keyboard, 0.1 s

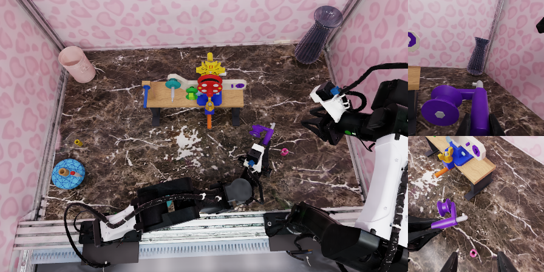R 289 606 275, -54 70 46, 66 1 75, 41. L 190 721 240, 45 -11 89, 86 -21 -46, 18. Camera 879, 0 94 34, 100 0 0

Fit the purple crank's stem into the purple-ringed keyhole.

R> d1 x1 L> a3 r2 w4 k1 q1 l4 x15
